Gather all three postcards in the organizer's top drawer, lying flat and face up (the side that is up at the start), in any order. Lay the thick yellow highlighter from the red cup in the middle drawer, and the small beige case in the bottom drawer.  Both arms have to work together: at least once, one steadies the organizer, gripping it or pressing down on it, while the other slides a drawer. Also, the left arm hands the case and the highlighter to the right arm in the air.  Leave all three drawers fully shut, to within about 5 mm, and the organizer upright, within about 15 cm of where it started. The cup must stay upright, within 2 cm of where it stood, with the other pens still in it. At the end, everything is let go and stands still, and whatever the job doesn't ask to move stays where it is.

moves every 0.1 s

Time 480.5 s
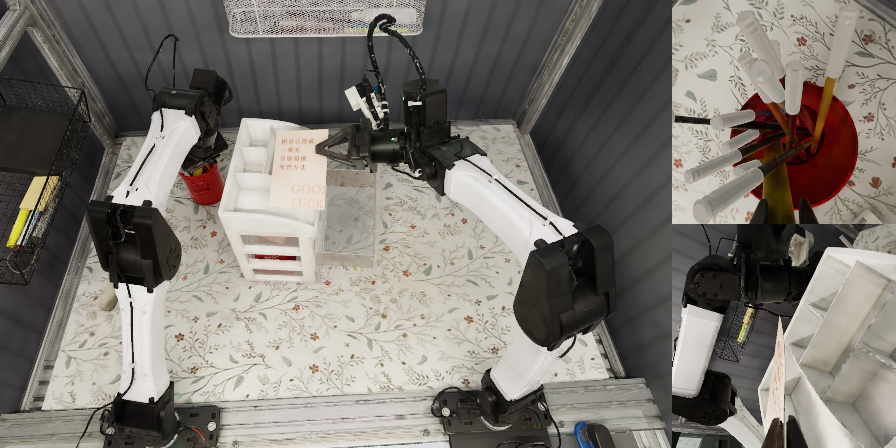C559 R490638369403521513524589539001 L424677397465588532575506565019

R455501507505504503500 L511461499511500493490
R468496509506504503500 L511465500510500493490
R478497509507505503500 L510462498512500492490
R486500508507505503500 L509460495513500491490
R489504506506504503500 L507454492516500491490
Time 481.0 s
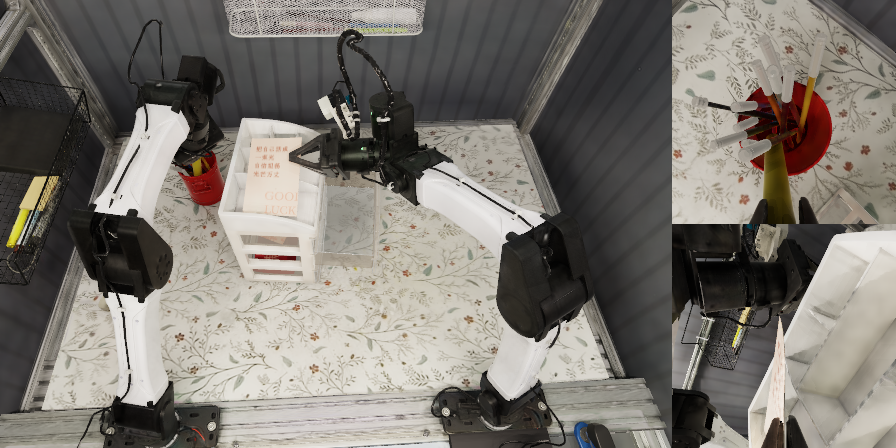C559 R480643370403520515524589540001 L426666394470587540575496566019

R489510503505503502500 L505448491519499492490
R491508503504503502500 L504458497517499494490
R493501504504503502500 L509460499518499495490
R495494504505503502500 L515463499518500497490
R495494504504503501500 L518463497518501498490
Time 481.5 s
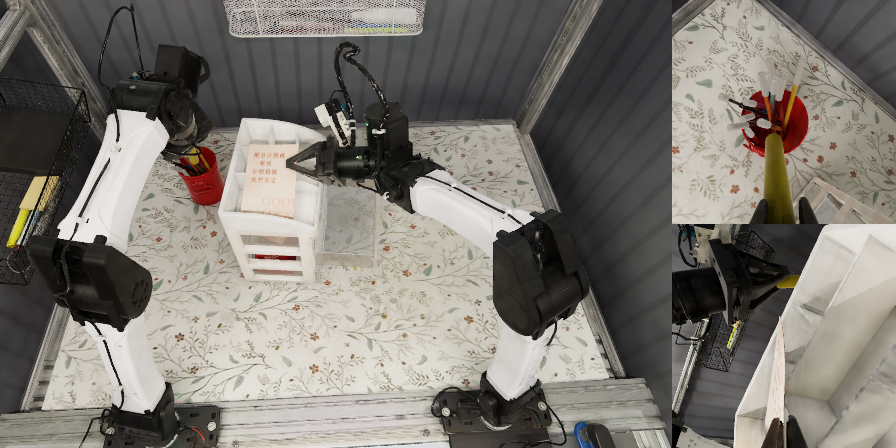C559 R478647370403519515523588540001 L428651389474581553575482564019

R495494502503505496514 L519454496521501498490
R495493500502507491512 L516448497524500499490
R495491499502508488509 L514449498524499499490
R496485499503510485512 L516450498525499499490
R498483499504511483512 L518452497526499499490
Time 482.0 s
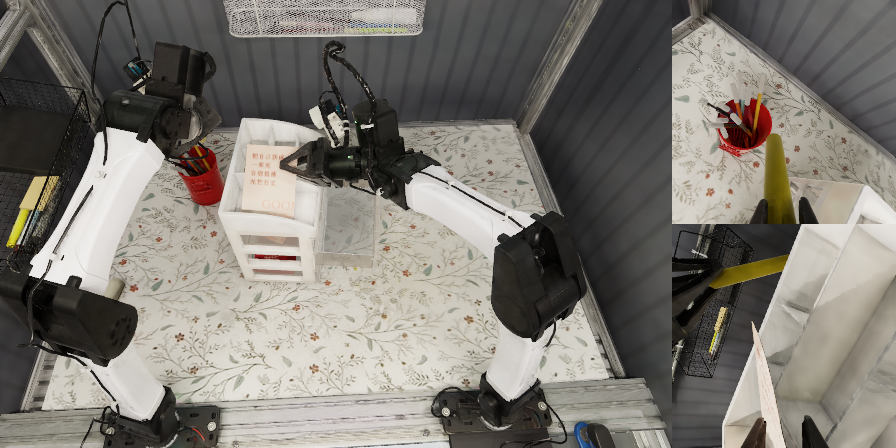C559 R476648369407530520536586536020 L436636384477567570577468556019

R500484499504510484507 L516459498523498499490
R502487498504511483505 L518456497525498498490
R504490499503512481500 L519453497527498497490
R504492499503510483500 L516460498524498497490
R504493500503510482500 L518457495526498496490
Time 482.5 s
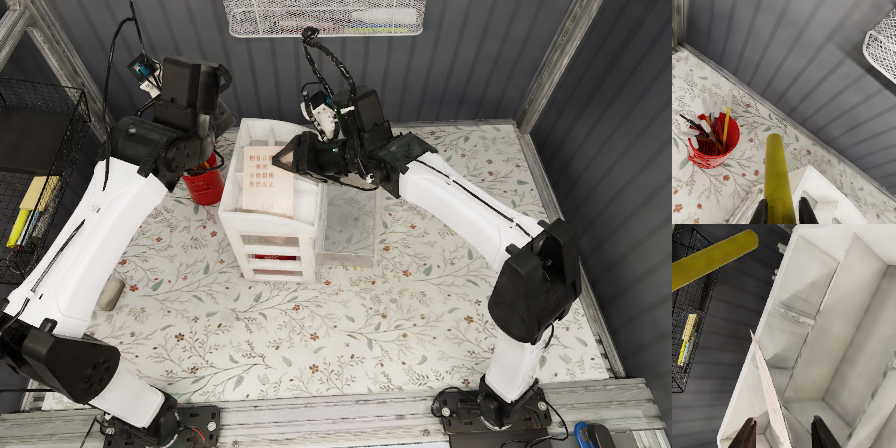C559 R475645368417547529555577533028 L444625380478550584578458545019

R505501502502511480500 L520455493528497495490
R504505503501510482500 L517462494524497496490
R512506501501507487500 L520460491526496494490
R522506500501505491500 L520459488528495493490
R521501501502503494500 L516466488524495493490
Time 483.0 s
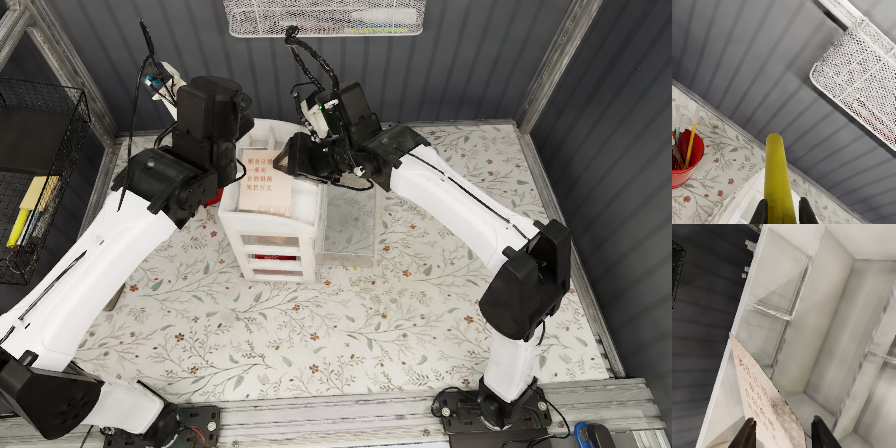C559 R476648368427559533568568527028 L454617375479530593577447534018

R526495497501503495500 L520469483525496492490
R531485494500504497500 L520471480526495490490
R530483491500503497500 L517476480523495491490
R533483487496504496512 L521482478520496490490
R533486484493503495512 L520488477519496489490
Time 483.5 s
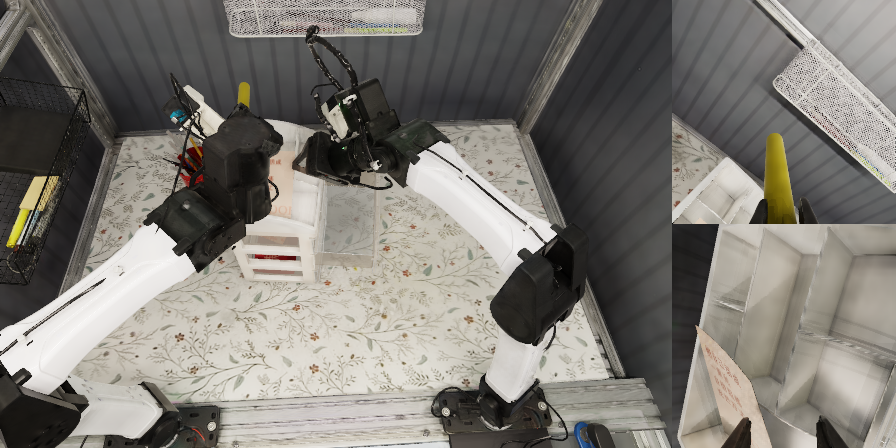C559 R486649368432565533572566520036 L465614367480511597574437523018

R536488481489503494507 L522497473517496489490
R540484478488504495510 L524503473515497488490
R543479475488504495510 L522505475514498488490
R545480471488504495505 L520509477513498487490
R546480469488503495500 L521514479511499488490
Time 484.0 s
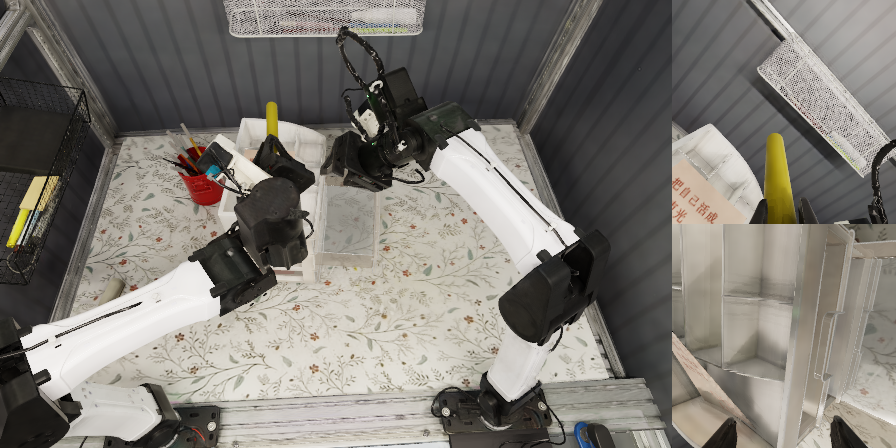C559 R501650363439576524578562502049 L476620357481500598569429513018

R547483468488503495500 L523517481509500489490
R547485468488502495500 L525521482507501490490
R533486473492500497500 L517514488506501492490
R528491476493499497500 L518516489505502492490
R527495478493498496500 L521519489505503492490
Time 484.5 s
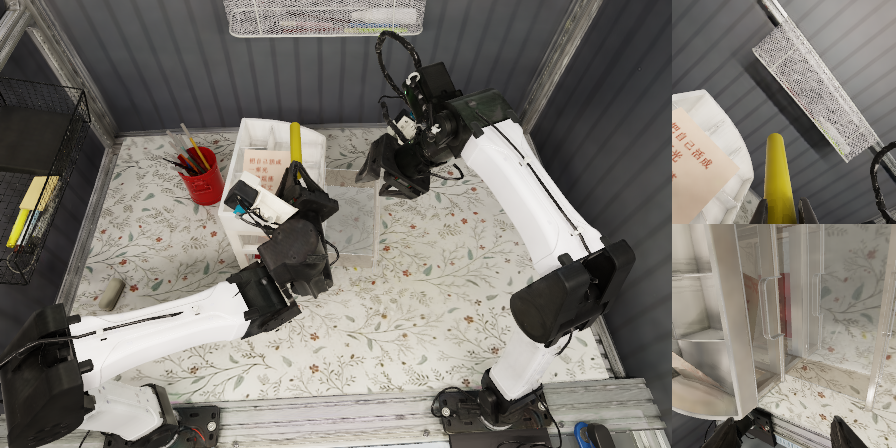C559 R516650357445582513581557488049 L485628351482495598564423508018

R529497480492498496500 L528526487505505492490
R522495484495498497500 L533531487505507493490
R512492487499498498500 L532530489505508493490
R504491489501497499500 L529526490506508492490
R501490491502497500500 L529525490505508493490
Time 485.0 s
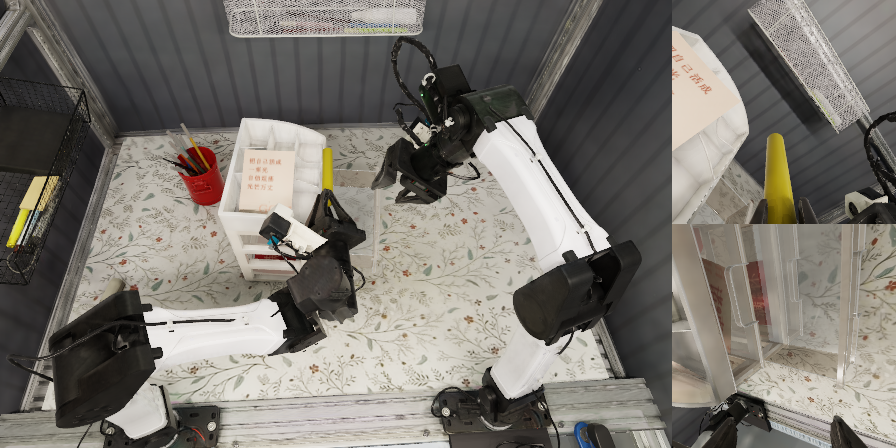C559 R523651355447584508583553483049 L497641347489493599560420501018

R501490492502497500500 L529526491505508494490
R501490492502497500500 L527524492505508495490
R501490494502498500500 L522520494504508496490
R500491495 L518515495504507497490
R500493497 L516512495503507498490
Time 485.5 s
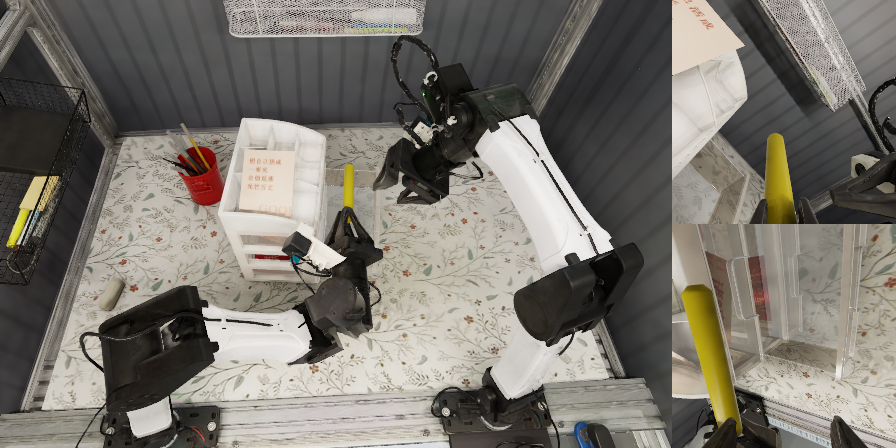C559 R523650353447585508583553485049 L505650345494491599558419497018

R500496498 L515512496503506499490
L515512496502506500490
L514510496502506500490
L513507496502506500490
L513507497502506499490
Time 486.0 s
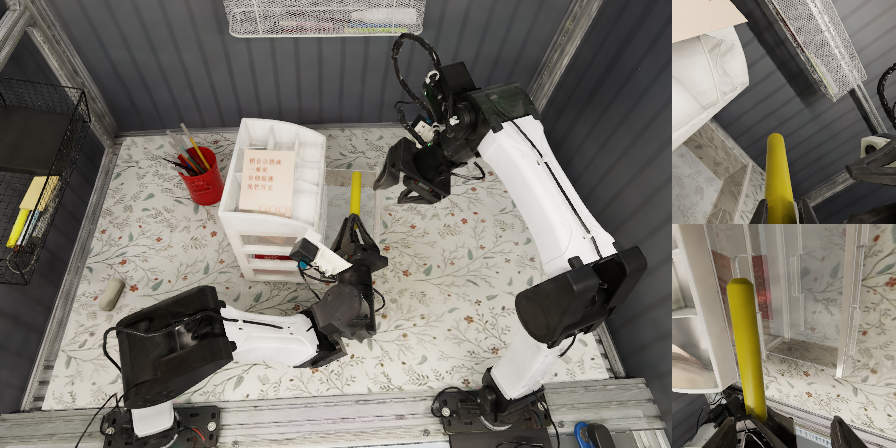C559 R523648353447584508583554486049 L508654345497491600559419495018

L513507497502505499490
L513508497502505499490
L512504497503505498490
L510500497503505498490
L508497498503504498490
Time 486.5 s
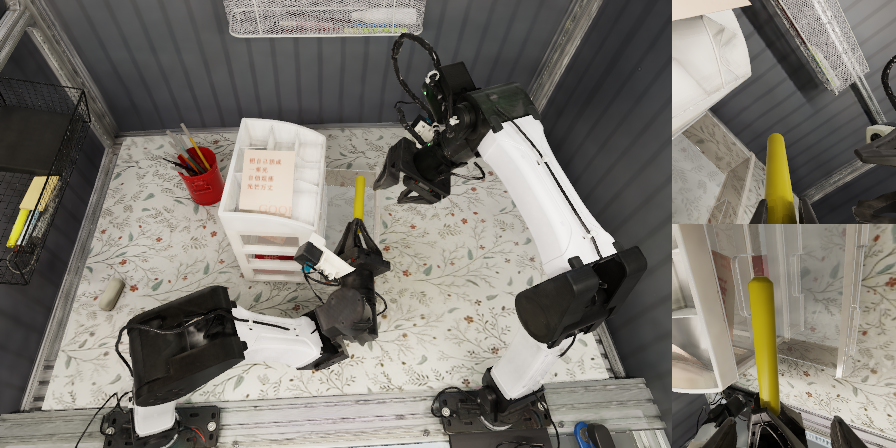C559 R523648353447584508583554486049 L509657344498491600559420494018

L508497498502504498490
L508498498502504498490
L508498498502504498490
L507498498502504498490
L505499499501503499490
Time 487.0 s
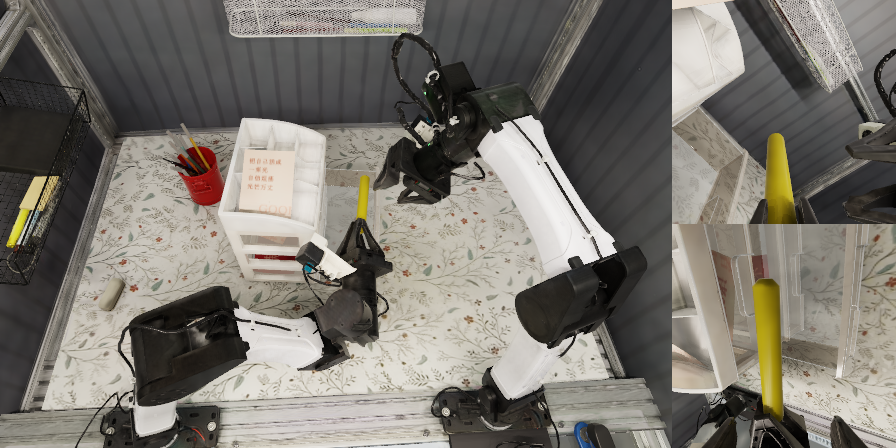C559 R523648353447584508583554486049 L511656344500490599558419491018

L503500500
L501500500
hold
hold
hold
R491510502499499500500
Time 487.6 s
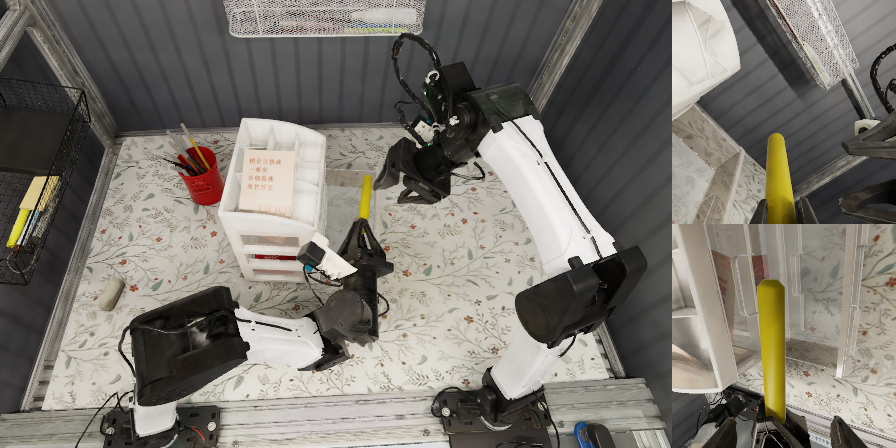C559 R523648353447584508583554486049 L511656344502489599558419490018

R482519503498498500500
R476528504497497500500
R475535505496498500500
R479535508497500500500
R482533508
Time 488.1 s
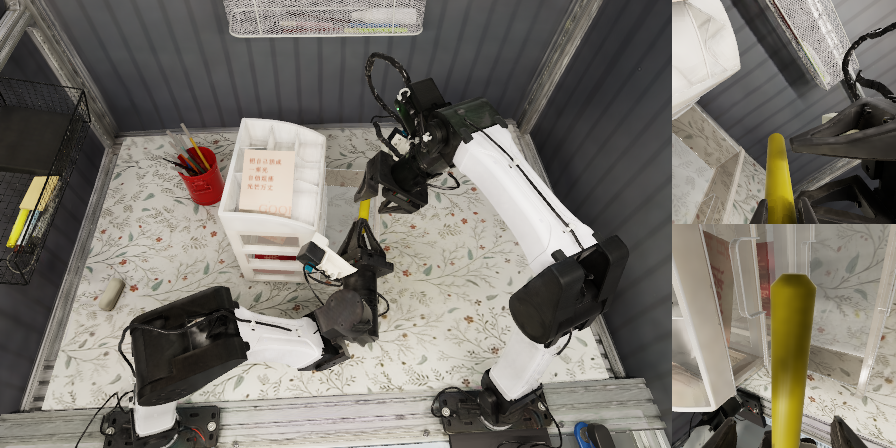C559 R514657352446584504584554489049 L511656344502489599558419490018

R489522508
R494514507
R498509507499502499460
R500509504498502499460
R501510503498502498471
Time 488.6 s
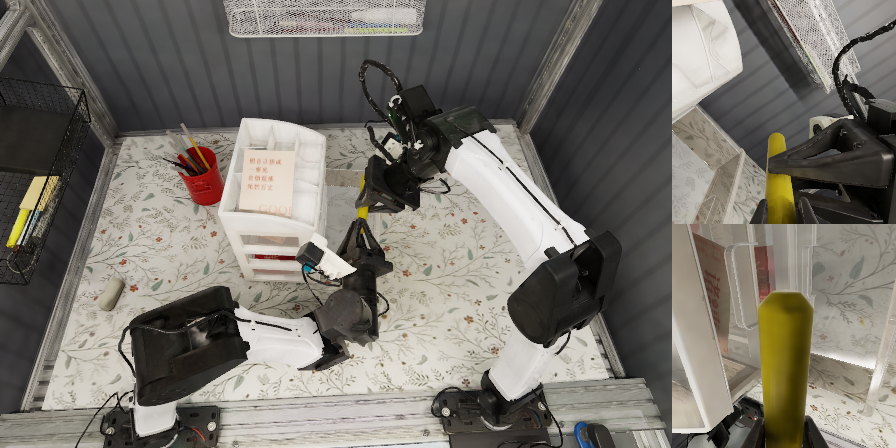C559 R513660353446584505583554489018 L511656344501489599557418491018

R499507503498501500484
R499507503499501500484
R499507503499501500484
R499506502 L502500500501501502519
R500505502 L502499499501501501519
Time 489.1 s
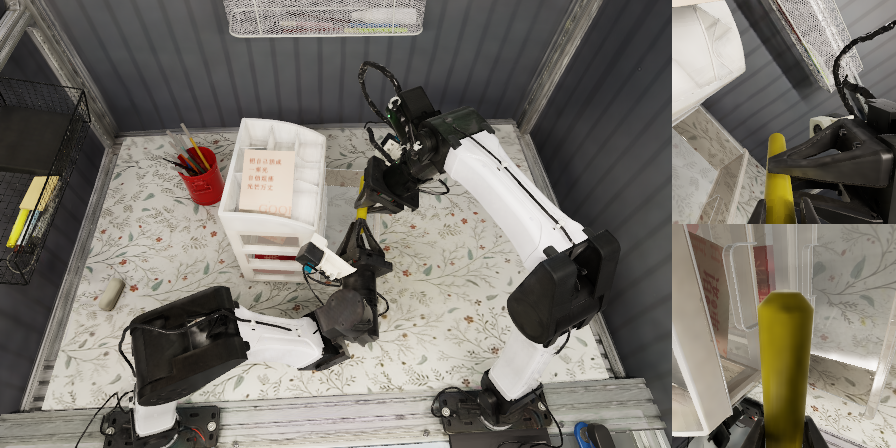C559 R512661354446584504583554488018 L511657344501490599558419491028

R500504502 L502498499501501501516
hold
R502498499
R502498499
R502498499 L496497485
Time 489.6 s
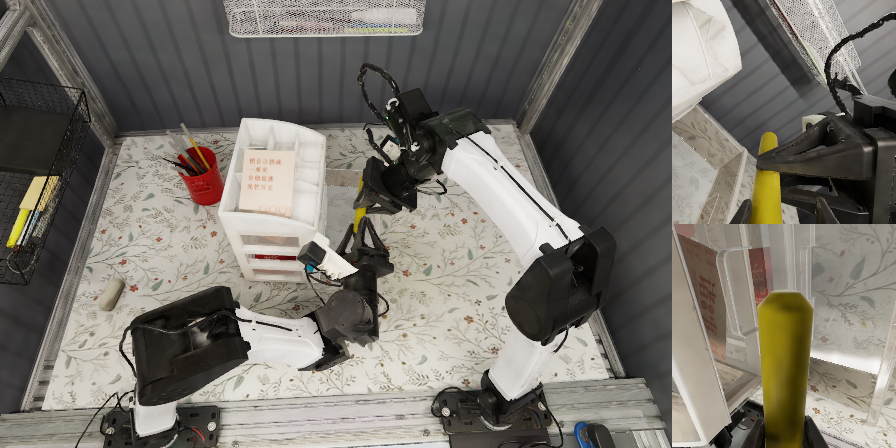C559 R512662354446584504583554486018 L511657344501490599559420491036

R501498499 L493496471
R500503503502500496490 L486484477501500501500
R498509507504500494490 L477471492501499503500
R496513510506500492490 L466458511502496504500
R496511508504500494490 L470466515501496504500
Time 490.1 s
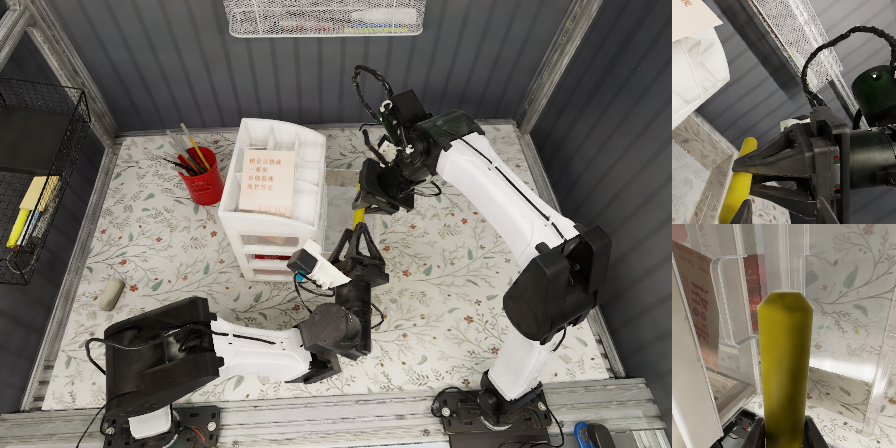C559 R511664355450586507586550489018 L507648338504487599558420487036

R496516511505501492490 L474475516500497508500
R496522513505502490490 L478482515499498512500
R494527515507502488490 L475478518499498513500
R496522512505502491490 L478482515499498510500
R497523509502501493490 L477481514499499510500
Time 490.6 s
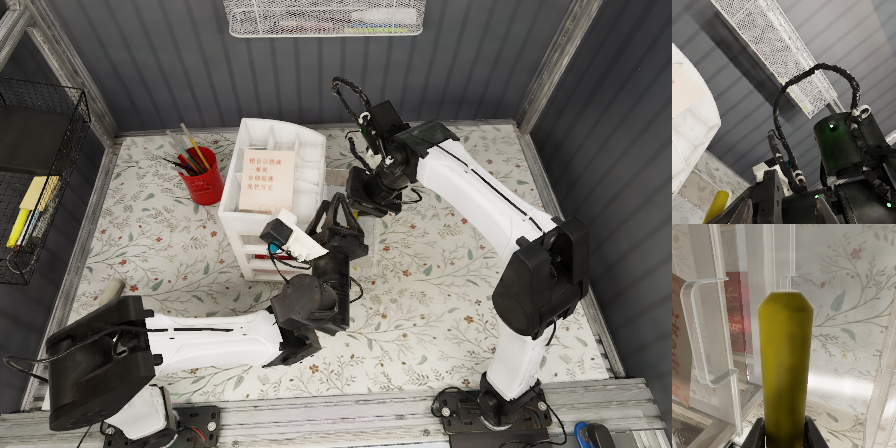C559 R509672359460591513591541493018 L499636343502485599563423487036

R497524507499501495490 L476482515499500512500
R495529505497500495490 L470478518499499513500
R495525502497500496490 L475483514499499510500
R495524501497499496490 L473488512498499511500
R494523500497499496490 L471492513498500512500
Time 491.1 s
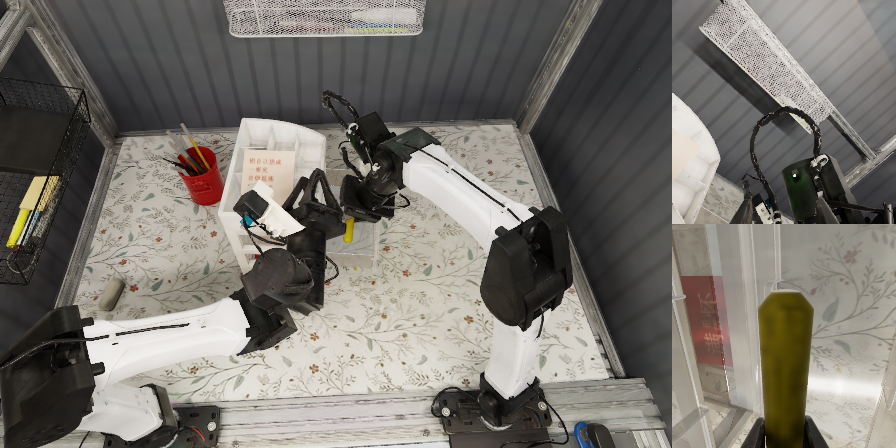C559 R508681360465593510593536492018 L491627348504484599569429485036

R493527501496499496490 L462489515498499513500
R495522500496499496490 L468493511498499510500
R497519499496500497490 L468498508497500510506
R497515499498500497490 L466505508496500512506
R496516500498500497490 L457507511496500514500
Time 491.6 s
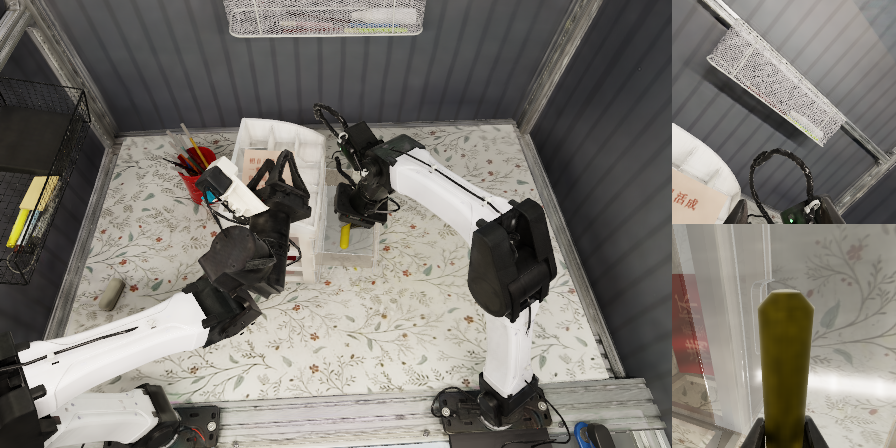C559 R506688361468595507594532492018 L477621352505484599575436486041

R497514499498500497490 L466505507497499510500
R498516498497500497490 L468508504496500510500
R499515498497500497490 L467515504495501512500
R498516498498500497490 L457519505494501514500
R498513498498500498490 L465514504495500510500
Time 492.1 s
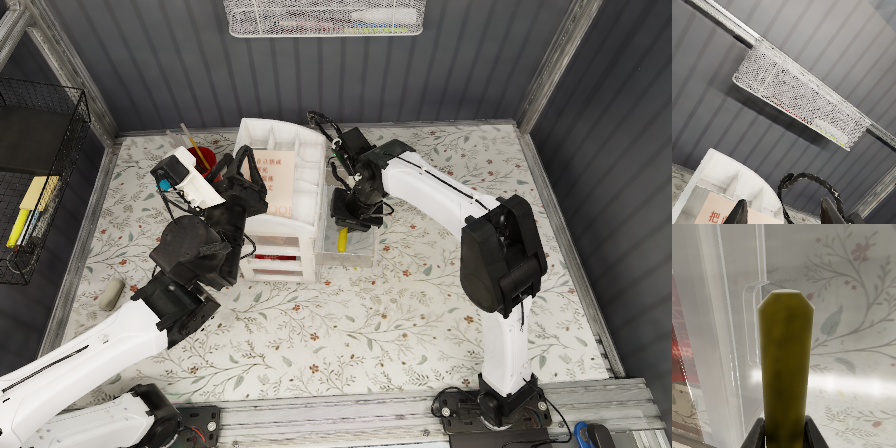C559 R505693361471595505595530493018 L461621354505486599582444488041

R499509498 L470517500494501510500
R500505498 L471525500493501511500
R501505498 L461532500491500513500
R501505497 L468525500493499509500
R501505497498501498514 L473525497493501508506
